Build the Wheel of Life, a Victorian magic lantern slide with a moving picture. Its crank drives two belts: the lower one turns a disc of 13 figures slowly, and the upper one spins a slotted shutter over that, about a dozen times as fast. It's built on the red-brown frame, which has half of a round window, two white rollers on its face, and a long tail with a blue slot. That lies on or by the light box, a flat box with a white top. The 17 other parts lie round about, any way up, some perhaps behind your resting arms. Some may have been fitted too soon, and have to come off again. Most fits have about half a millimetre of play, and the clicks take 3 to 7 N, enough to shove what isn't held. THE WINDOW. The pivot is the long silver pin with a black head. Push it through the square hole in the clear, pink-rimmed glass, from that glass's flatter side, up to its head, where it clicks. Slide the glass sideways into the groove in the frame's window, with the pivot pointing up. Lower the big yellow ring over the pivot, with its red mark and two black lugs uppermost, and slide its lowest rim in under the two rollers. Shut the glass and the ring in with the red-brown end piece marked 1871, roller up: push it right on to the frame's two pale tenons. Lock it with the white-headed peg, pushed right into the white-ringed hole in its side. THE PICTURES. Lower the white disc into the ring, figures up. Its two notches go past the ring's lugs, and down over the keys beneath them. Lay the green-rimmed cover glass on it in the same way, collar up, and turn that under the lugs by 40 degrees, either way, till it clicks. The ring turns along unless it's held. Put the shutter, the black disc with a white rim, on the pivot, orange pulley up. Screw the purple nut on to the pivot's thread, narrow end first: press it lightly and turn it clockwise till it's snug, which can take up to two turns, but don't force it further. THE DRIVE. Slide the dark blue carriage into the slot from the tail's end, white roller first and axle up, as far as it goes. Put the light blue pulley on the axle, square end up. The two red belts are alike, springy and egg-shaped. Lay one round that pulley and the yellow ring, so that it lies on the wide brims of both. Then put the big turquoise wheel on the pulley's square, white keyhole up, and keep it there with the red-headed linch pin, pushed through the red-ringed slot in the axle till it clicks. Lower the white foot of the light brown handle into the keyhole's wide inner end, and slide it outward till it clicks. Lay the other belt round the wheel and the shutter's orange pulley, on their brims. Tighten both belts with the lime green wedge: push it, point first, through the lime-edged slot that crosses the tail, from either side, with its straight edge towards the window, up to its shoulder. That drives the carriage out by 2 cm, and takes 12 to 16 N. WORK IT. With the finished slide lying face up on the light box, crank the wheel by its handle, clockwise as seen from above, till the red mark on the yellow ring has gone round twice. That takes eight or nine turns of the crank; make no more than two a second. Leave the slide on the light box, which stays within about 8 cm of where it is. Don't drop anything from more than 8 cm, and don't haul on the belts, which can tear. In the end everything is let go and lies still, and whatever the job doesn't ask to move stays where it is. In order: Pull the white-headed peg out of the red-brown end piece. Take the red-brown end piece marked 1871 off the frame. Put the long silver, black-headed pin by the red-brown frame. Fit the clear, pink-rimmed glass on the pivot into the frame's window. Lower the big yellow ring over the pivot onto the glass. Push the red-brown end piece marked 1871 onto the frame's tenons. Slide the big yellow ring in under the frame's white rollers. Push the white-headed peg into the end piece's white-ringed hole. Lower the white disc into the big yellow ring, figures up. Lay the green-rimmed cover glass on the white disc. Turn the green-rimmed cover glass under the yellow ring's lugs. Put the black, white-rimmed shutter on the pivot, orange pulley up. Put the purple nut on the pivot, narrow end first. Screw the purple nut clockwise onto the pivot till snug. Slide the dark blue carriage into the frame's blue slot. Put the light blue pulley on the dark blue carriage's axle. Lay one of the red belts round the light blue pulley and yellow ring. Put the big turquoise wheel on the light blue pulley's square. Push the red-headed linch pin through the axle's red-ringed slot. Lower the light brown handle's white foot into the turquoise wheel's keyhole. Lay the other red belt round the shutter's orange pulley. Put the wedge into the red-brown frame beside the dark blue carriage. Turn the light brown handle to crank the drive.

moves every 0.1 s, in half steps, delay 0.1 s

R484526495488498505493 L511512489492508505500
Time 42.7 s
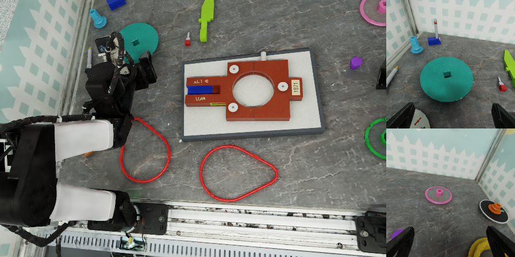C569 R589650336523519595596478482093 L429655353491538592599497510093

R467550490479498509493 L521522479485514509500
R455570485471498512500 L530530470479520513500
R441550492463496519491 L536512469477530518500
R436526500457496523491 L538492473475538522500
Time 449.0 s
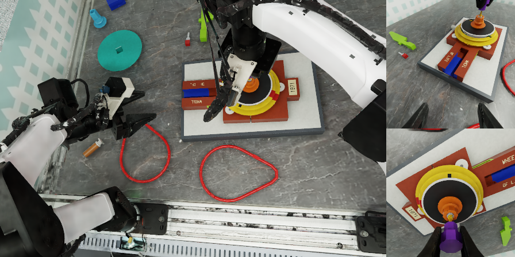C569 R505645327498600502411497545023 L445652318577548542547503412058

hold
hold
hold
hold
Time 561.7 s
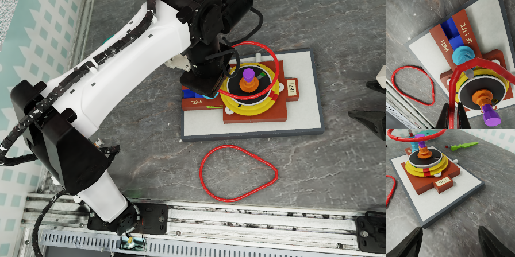C569 R558652312429547552559500581071 L485641319500600500551500586006

L508498497
hold
hold
hold
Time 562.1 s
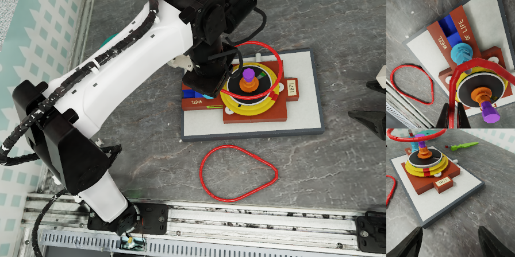C569 R558652312429547552559500581071 L487641319500600500552500585006

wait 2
L502510502502498500495
L509522507504496498495
L506542504
L500560500500498502495
L496570494
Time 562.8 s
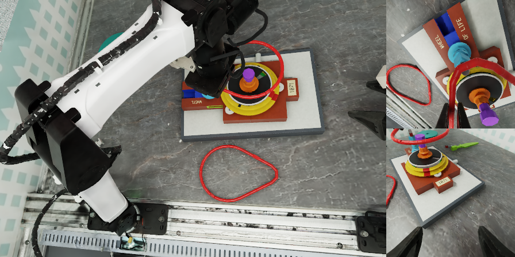C569 R558652312429547552559500581071 L487645319500600500551500586006

L498564498500500502495
L498548500
L500540504
L500538502
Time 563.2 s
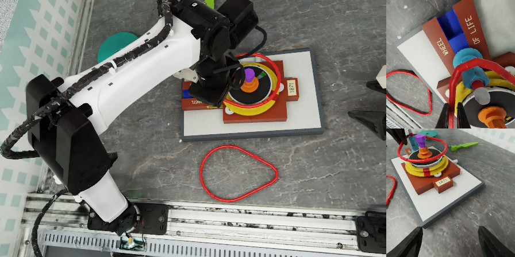C569 R558652312429547552559500581071 L487652319500600500551500586006

L496534500
L496532498
L496530500
L496526498
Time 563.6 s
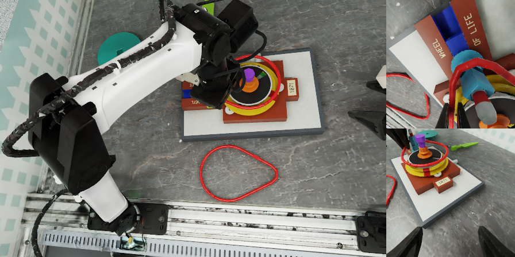C569 R558652312429547552559500581071 L487655319500600501551499586006

L494528496
L494528496
L492526495
L492528497
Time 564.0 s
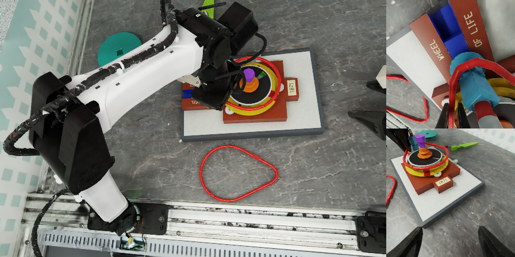C569 R558652312429547552559500581071 L487658319500600501551499586006

L492528497
L492526497
L492522497
L492518497
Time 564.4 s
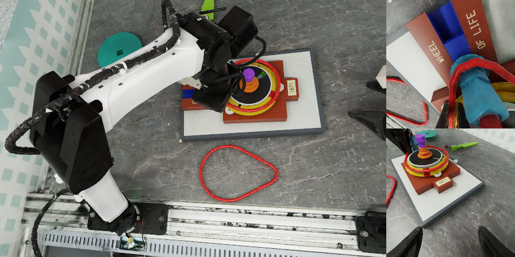C569 R558652312429547552559500581071 L487659319500600501551499586006

L492516497
L492516497
L492512497
L494506500
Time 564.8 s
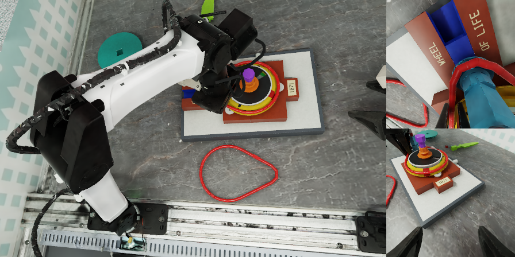C569 R558652312429547552559500581071 L487661319500600500551500586006

L496502500
hold
hold
hold
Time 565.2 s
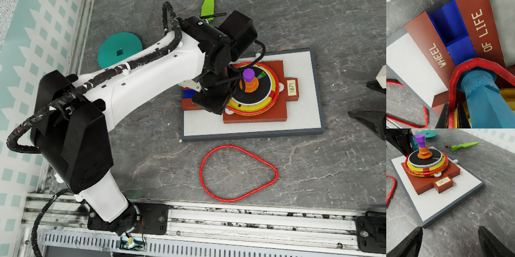C569 R558652312429547552559500581071 L487661319500600500551500586006

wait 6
L498500500498500502514
L496500500498500502509
L498500500498500502506
hold
L504498500
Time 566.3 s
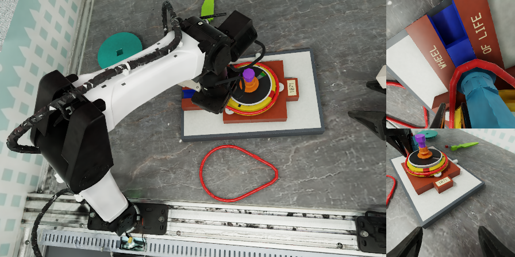C569 R558652312429547552559500581071 L486662319499600501551500586014

L504498502
L506498502
L504472500
L502446498498500500500
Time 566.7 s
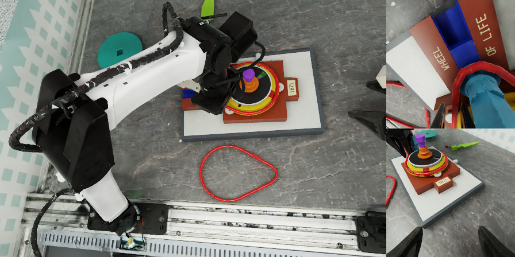C569 R558652312429547552559500581071 L486662318497600499551502586014

L502426498500500498500
L502416498
L497416492
L495412490500500498500
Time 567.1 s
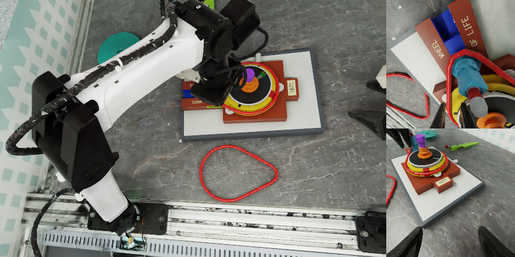C569 R558652312429547552559500581071 L487651320498600500550500586014

L493438488
L491466487
L491482487
L495484490
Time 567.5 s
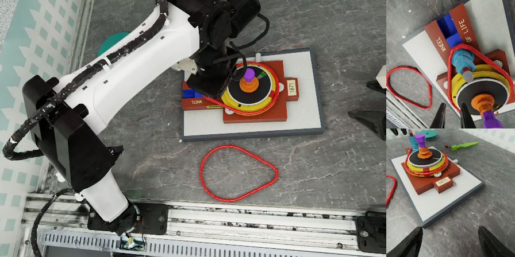C569 R558652312429547552559500581071 L487645319498600499550502586014

L498484494
L500484496
L500484496
L500484498
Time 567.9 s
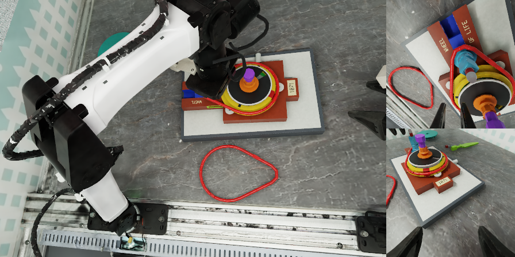C569 R558652312429547552559500581071 L486644319498600499550502586014

L500488498
L502496498
hold
hold
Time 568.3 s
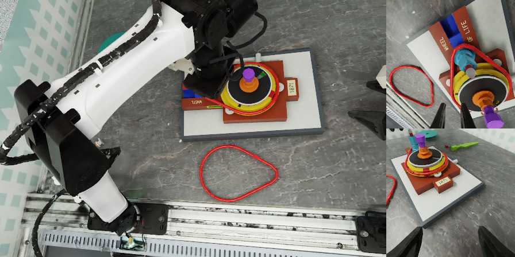C569 R558652312429547552559500581071 L486643319499600500550500586014

hold
L485490511498516500500
L469476520498530502500
L453480541500538502514
L442492558502540500514
L436508560502540500508
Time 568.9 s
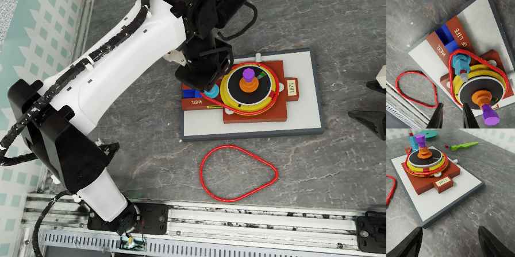C569 R558652312429547552559500581071 L481640324500600500561500579027

L438516560502538502510
L440522558502538502509
L442528560500536502505
L440536560500536502510
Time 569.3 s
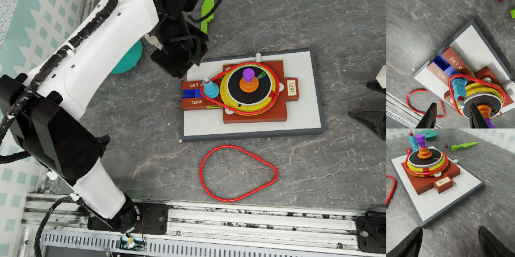C569 R558652312429547552559500581071 L469640333500600502571499570036

L438544562498534504510
L442548562498534504505
L442550562496534504510
L440548566498532504510
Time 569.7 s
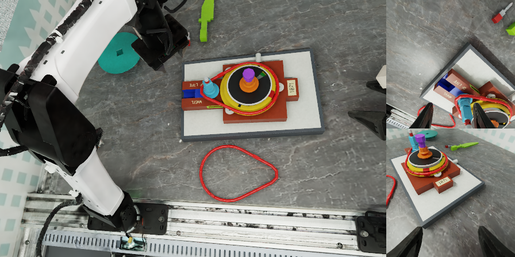C569 R558652312429547552559500581071 L458644340500600500580500560050

L440542568500530502505
L441540570500530502509
L440542568500532502509
L442544566500532502506
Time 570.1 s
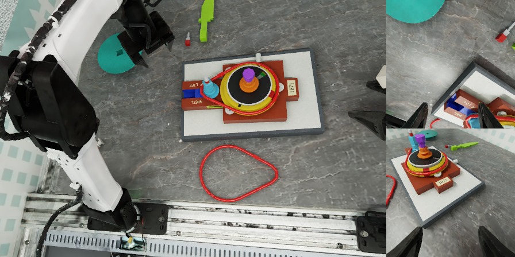C569 R558652312429547552559500581071 L448648349499600500586501551063

L440546566500532502506
L440548568500534502506
L440548568500532500500
L440550566500534500500
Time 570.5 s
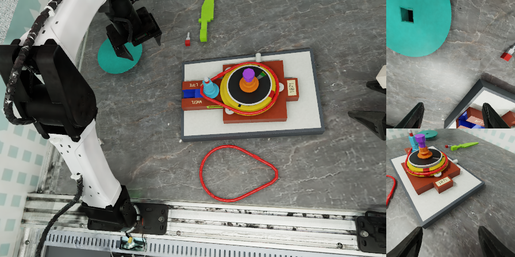C569 R558652312429547552559500581071 L438653358499600499592501540069

L444552562500532502500
L450550556500530502500
L463544545500526502500
L471540538500524502500
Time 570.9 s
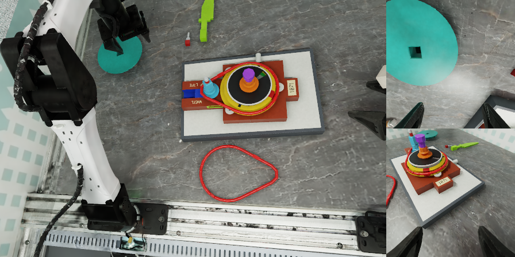C569 R558652312429547552559500581071 L429658365499600499596501528069

L474536534500520500500
L476534532500518500500
L476534528498514500500
L479534521498512502500
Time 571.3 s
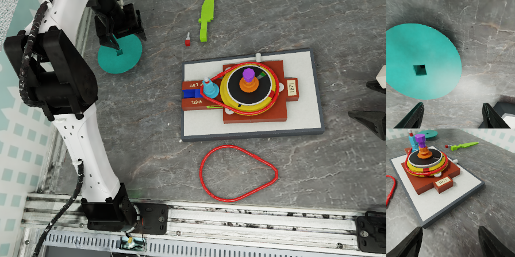C569 R558652312429547552559500581071 L426660369500600501598500521069

L483534519498510502500
L485534517496510500500
L483534521498510500500
L483534519498508500500
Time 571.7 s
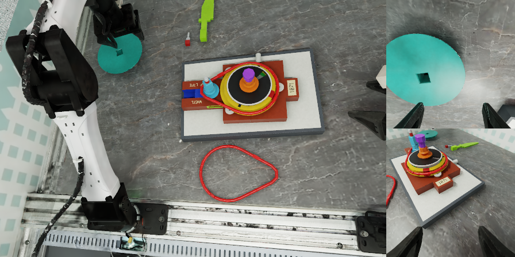C569 R558652312429547552559500581071 L424661371500600501599500516069

L487532511496506500500
L493528511
L497526510
L496526506
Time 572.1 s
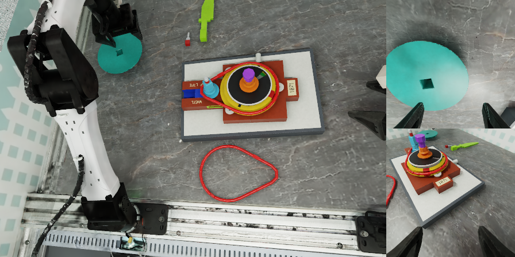C569 R558652312429547552559500581071 L423662372500600501599500514069

L496528506
L496528506
L496524506
L496514506
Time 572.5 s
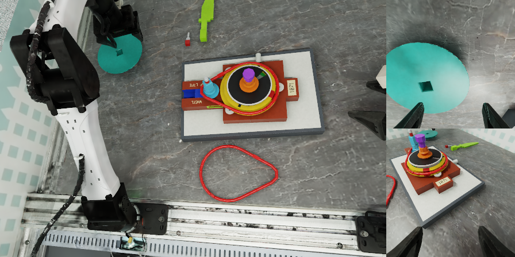C569 R558652312429547552559500581071 L423665372500600498599500514069

L498502506
L498496506
L500496504
L500496504
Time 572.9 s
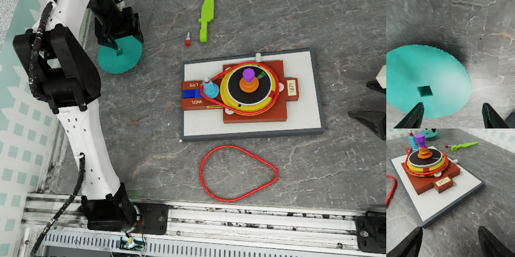C569 R558652312429547552559500581071 L423666372500600499599500514069

L500496502
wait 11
L496508504502484502500
L495518508502472502500
L495522508502468502500
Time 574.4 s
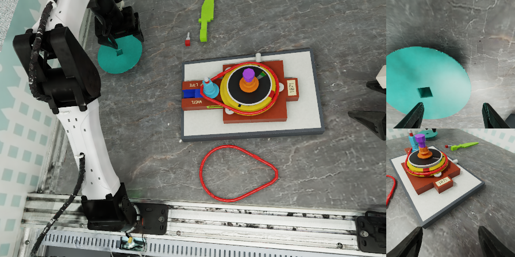C569 R558652312429547552559500581071 L422666374500600500598500517069

L494528504498472502500
L494534500496476500500
L494538496494482500500
L494542494494488500500
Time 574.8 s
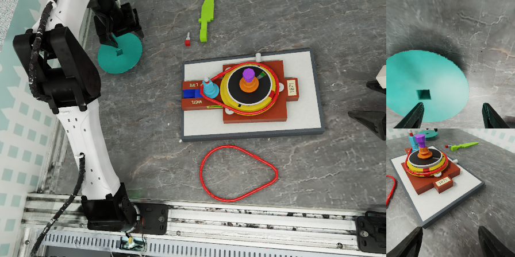C569 R558652312429547552559500581071 L422666375500600503596499528069

L493546490492492501500
L495552488490494501500
L495550488490496501500
L495546488490496501500
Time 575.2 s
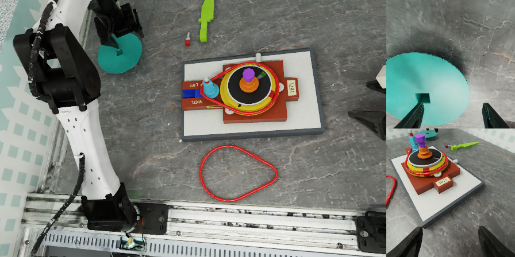C569 R558652312429547552559500581071 L422667376500600504596499530069

L497544486490496501500
L497542484490496501500
L497540484490496501500
L497538486490496501500
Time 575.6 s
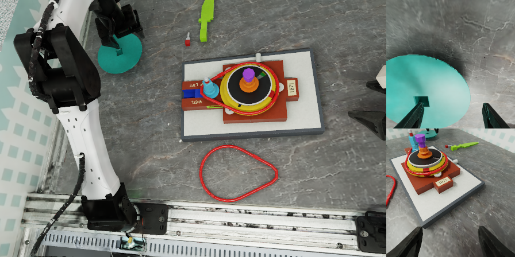C569 R558652312429547552559500581071 L422669376500600504595499530069

L495534486490496501500
L497530488490498501500
L497524488492498503500
L497512492
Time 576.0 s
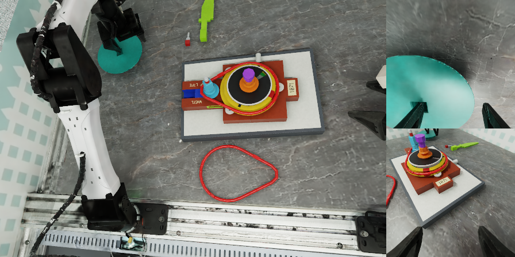C569 R558652312429547552559500581071 L422672375500600500595500531069

L498502496
hold
hold
hold
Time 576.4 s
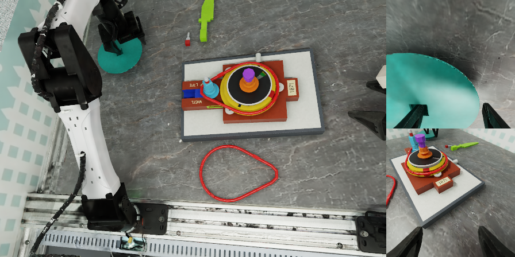C569 R558652312429547552559500581071 L421673374499600499595501531069

hold
L500498502
L500500502
L500500502500500500494
L500500502500500500494
L500500502500500500488
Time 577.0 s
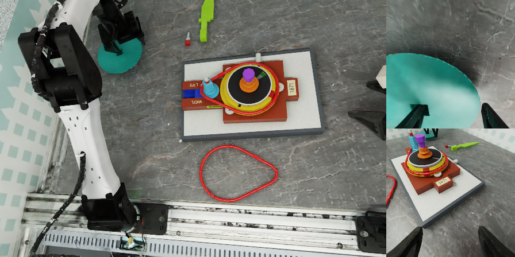C569 R558652312429547552559500581071 L421673374499600499595502531064

L500500502502500500488
L500500502500500500488
L500500502500500500494
L500500502500500500494
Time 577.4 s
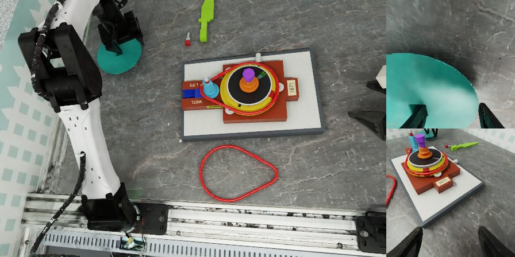C569 R558652312429547552559500581071 L421673374499600499595502531060

L500500502502500500494
L500500502502500500504
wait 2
L506488498
L510476493
L511464491
L513452487
L513452487
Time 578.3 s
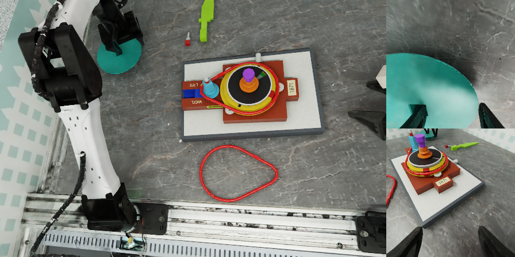C569 R558652312429547552559500581071 L421673374499600499595502532060

L513454487
L509454491
L508454493
L508454495
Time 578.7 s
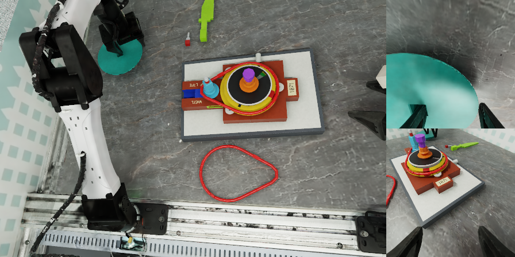C569 R558652312429547552559500581071 L422673373499600498595502532060

L508454495
L506454498
L504460500
L502474502
